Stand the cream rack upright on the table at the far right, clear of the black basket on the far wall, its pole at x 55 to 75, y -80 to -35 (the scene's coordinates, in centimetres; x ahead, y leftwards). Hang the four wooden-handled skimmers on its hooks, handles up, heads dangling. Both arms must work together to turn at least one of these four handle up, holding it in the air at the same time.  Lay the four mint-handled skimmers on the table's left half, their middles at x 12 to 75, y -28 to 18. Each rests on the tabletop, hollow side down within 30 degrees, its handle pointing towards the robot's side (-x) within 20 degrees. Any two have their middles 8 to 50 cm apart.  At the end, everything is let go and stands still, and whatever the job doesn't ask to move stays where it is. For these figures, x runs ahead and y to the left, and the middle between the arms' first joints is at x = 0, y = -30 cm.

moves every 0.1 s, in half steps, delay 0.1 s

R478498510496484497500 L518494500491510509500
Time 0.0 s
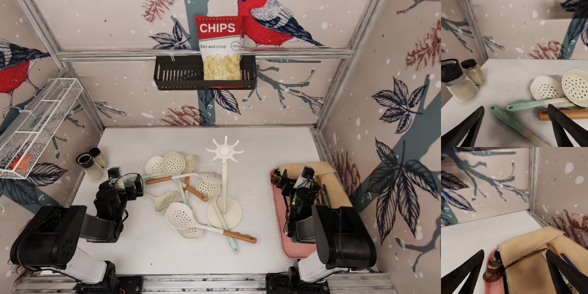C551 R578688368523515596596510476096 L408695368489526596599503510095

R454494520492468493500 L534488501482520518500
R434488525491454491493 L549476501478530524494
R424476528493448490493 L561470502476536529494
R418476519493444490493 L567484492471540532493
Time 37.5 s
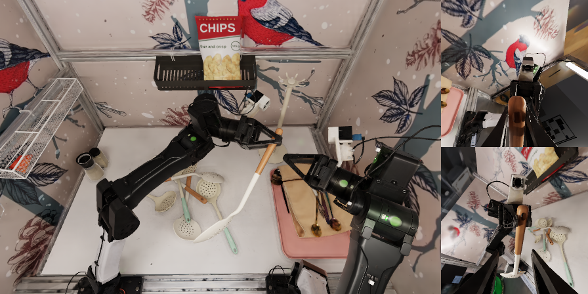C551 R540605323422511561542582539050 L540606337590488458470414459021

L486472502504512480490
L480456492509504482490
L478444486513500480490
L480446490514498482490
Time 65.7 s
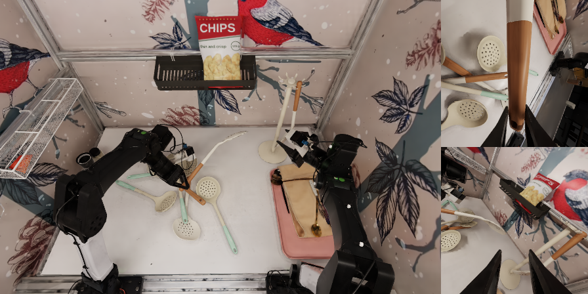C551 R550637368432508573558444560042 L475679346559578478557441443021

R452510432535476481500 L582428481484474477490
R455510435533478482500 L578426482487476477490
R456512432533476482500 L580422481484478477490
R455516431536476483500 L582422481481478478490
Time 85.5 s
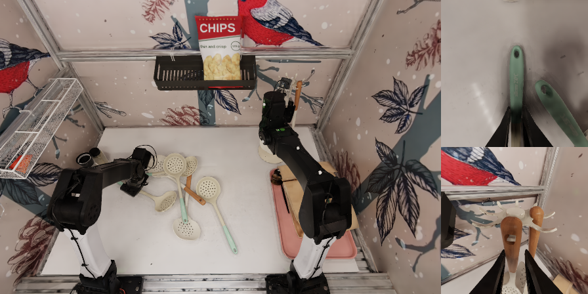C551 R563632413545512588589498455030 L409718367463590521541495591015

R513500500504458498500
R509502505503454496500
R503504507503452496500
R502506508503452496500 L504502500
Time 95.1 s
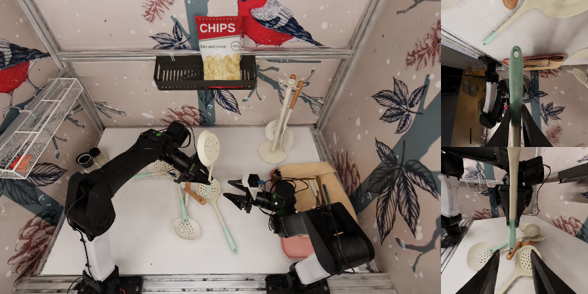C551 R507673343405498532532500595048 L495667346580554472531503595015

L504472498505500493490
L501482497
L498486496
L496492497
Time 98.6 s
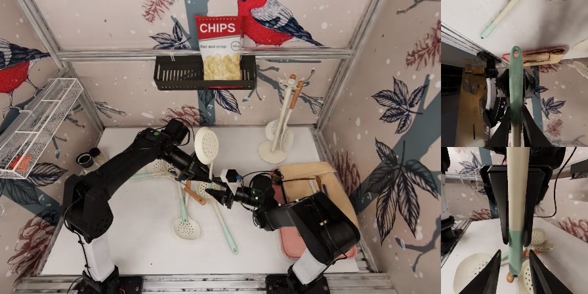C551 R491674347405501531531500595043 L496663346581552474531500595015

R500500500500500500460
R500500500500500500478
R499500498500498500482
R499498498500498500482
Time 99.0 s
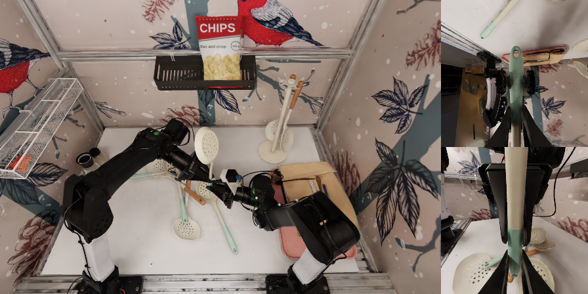C551 R491674347405501531531500595019 L496663345581552474531500595015

R499498498500500500482
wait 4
L502502499500500500532
L500502500500500500532
L500502500500500500525
R501494502
R501492502
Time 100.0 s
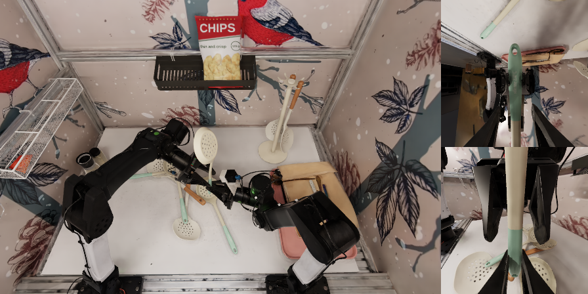C551 R491675347405502531531502595019 L496663346581552474531500595045

R501492502
R522492494 L481488507
R541494484501502502490 L460476513
R521502470488508493490 L440466518
R492510460475514485490 L425466520494498501500
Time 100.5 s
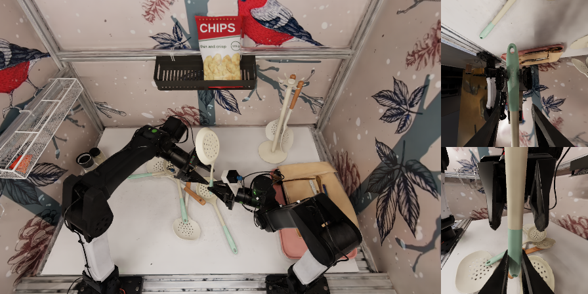C551 R493674346405502532532502595019 L494660347582552475531497595045

R465520459466514481490 L419478517492492502500
R462542467460518477490 L419484512489486501500
R472556487457524474490 L422484513488482499500
R473550495457528476490 L419478512492478497500
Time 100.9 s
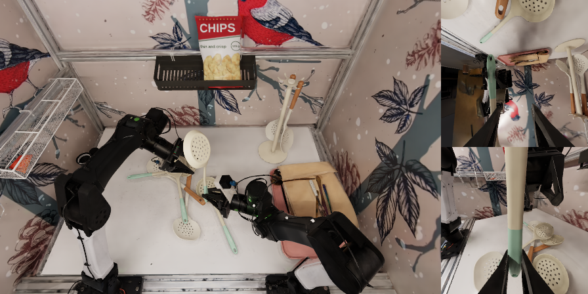C551 R486675337407514534536510593019 L479657355583553483522497597045

R473536495463528478490 L418470511496478495500
R472526493464526482490 L417464507498476496500
R487518500473522486490 L444466494498484496500
R488518497473522486490 L444468489497484495500
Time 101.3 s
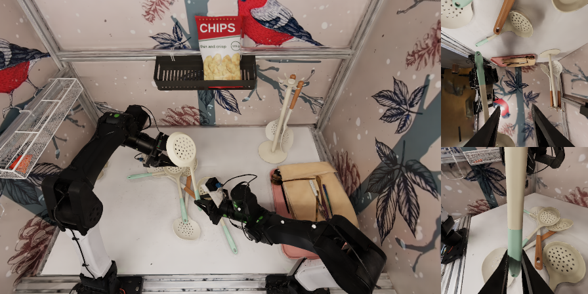C551 R480679334413530539545520587019 L466654362584553496508495600045

R484518494473522486490 L438472490497480495500
R471514485471520485490 L423472493497476495500
R479508493480516490490 L440474491498480496500
R482516495476518487490 L443472488498482496500
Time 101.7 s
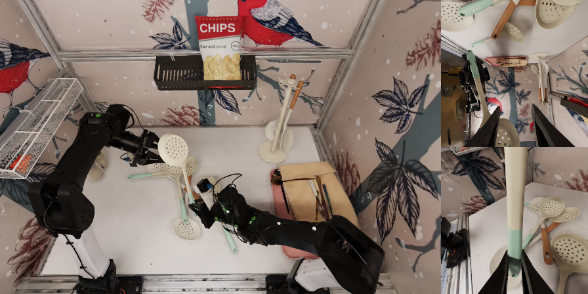C551 R476679331417539541552526581019 L454652364585553507496494600045

R481530493472522483490 L439474485498480496500
R471532485468522480490 L424474486497474495500
R479526488475516485490 L439478485497480495500
R485528492475518485490 L443476479498480496500
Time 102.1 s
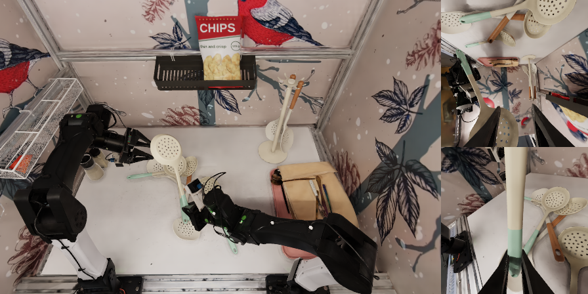C551 R471681328423549541559531575019 L442649365583553518483493598045

R484532490474520484490 L443476474497480495500
R470530483471520481490 L430474474498474496500
R478524486478516486490 L444476476500480496500
R475528485472520483490 L477482476498490496500
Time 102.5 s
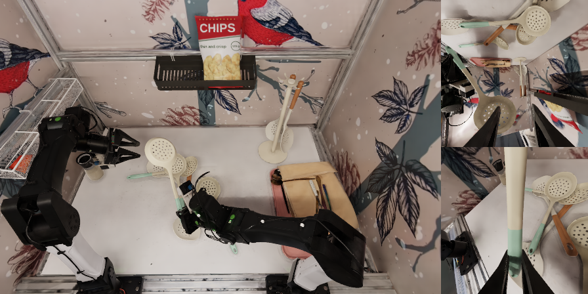C551 R466683325429558539565534567019 L431647365580553529470492595045

R470536479465526477490 L503490479497498495500
R454538469458528473490 L512494479495502494500
R453542463455530471490 L512494479496502495500
R464548462453532467490 L510490480497502495500
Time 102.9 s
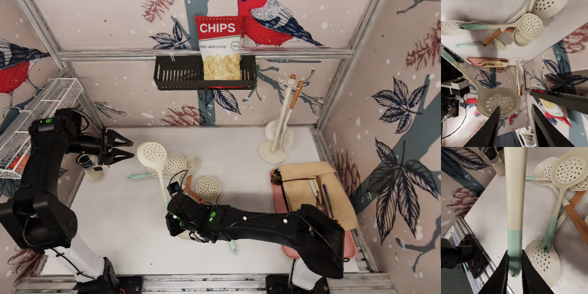C551 R456685320437570534574539555019 L430647364579553530469493595045

R469552464453534463490 L509492482
R473560458450530460490 L510490484
R475570448449526458490 L510490489
R479568443449526458490 L505496496
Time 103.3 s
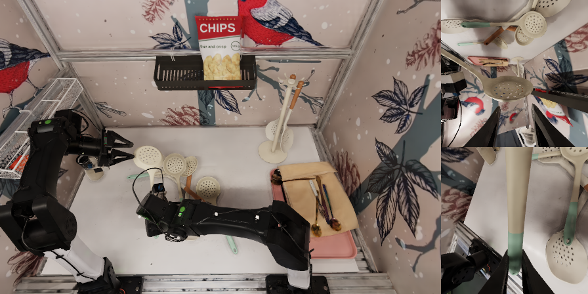C551 R445687316450583526585540535019 L432645362581551529470493595045

R479560443449528458490 L499504503
R480556445449528458490 L496506506
R483560446449528458490 L496506506
R507584454459522456490 L496506506
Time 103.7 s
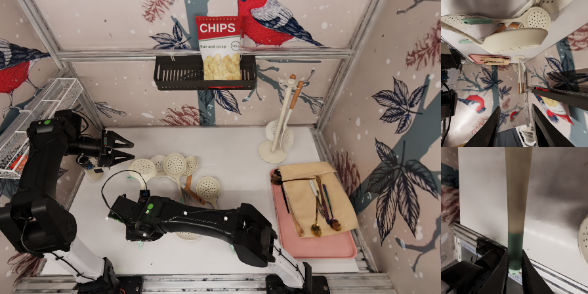C551 R434691309462592512592536517019 L432645361581551529470494595045

R529602464468516456490 L496506506
R547592473478510459490 L496506506
R542580482484506468490 L496506506
R531564490490504476490 L496506506
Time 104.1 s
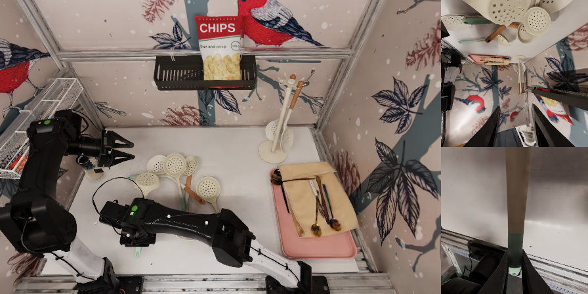C551 R435702305476597502597524508019 L432645361581551529470494595045

R521558492493504481490 L498506505
R518552496494502483490 L497506504
R518552496495502485490 L497504504
R518548496496502487490 L497502504
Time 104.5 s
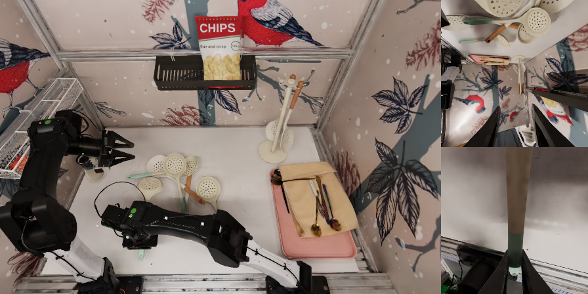C551 R435707305480598501598520508019 L432645362581551529470495595045

R517546498497502488490
R519546498497502488490
R521548497497502488490
R521548497497504488490
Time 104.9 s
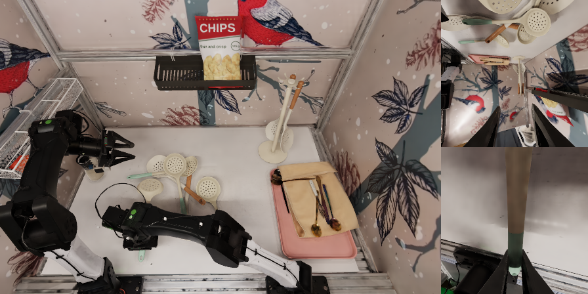C551 R435709305480598501598520508019 L432645362581551528470495595045

R519546498497504488490
R517540498497502490490
R517536498497502490490
R519536498497502488490
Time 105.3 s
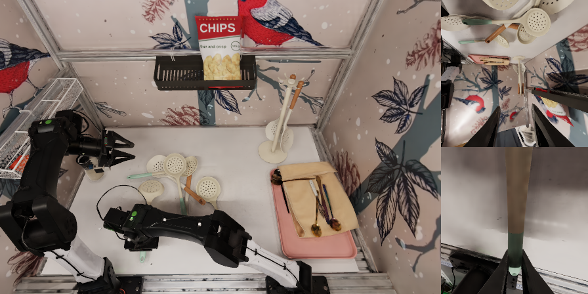C551 R435711305480598501598520508019 L432645362581551528470495595045

R519530498497502488490
R519530498497502488490
R519530498497502488490
R519530498497502488490
R519528498497502488490
R519524498497502490490
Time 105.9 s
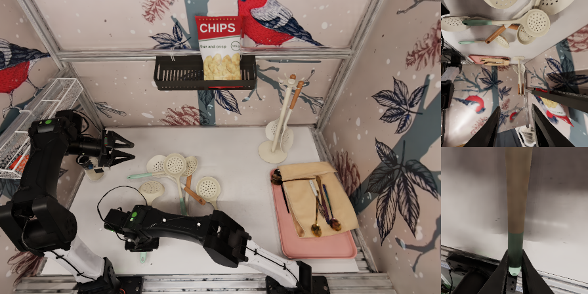C551 R436713305481598500598519508019 L432645362581551529470495595045

R514514498498502492490
R509504500
R505500502
hold
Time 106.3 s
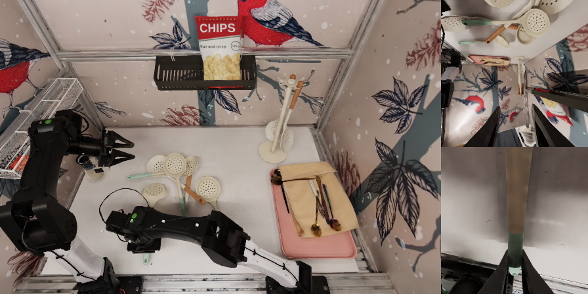C551 R438715304485599499599515507019 L432645362581551529470494595045

R499496503
R497496504
R497496504
R497496504
R496496502
R496496502
R496496502
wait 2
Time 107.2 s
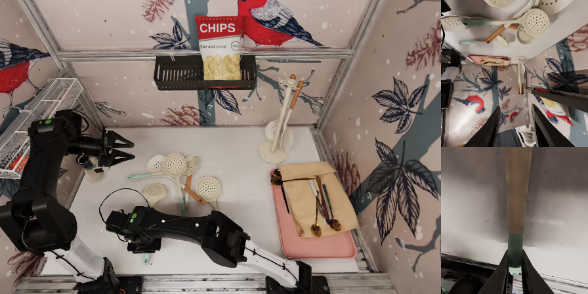C551 R438715304485599499599515507019 L432645362581551529470494595045

hold
hold
R501500502501500502524
R501500502501500502524
R500502500500500500520
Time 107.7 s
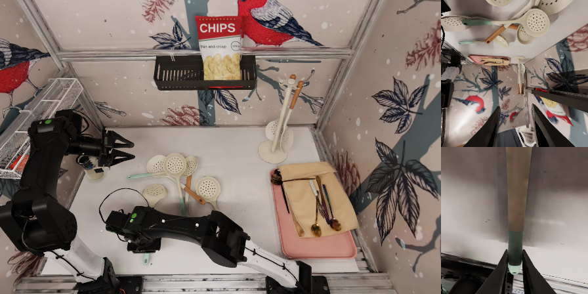C551 R437715305484599500599516507041 L432645362581551529470494595045

hold
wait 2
R504482498
R504464498
R502440499502500504500
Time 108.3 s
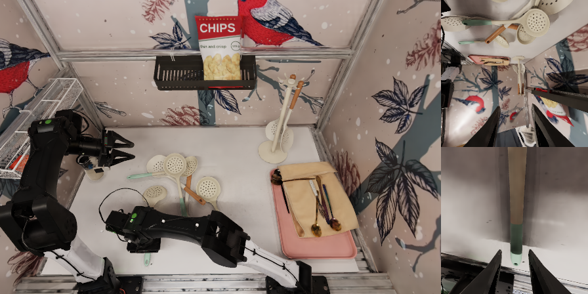C551 R437714305484599500599516507042 L432645362581551529470494595045

R500424500501500506500
R511416508503498510500
R513392518505496515500
R528402540508492512500
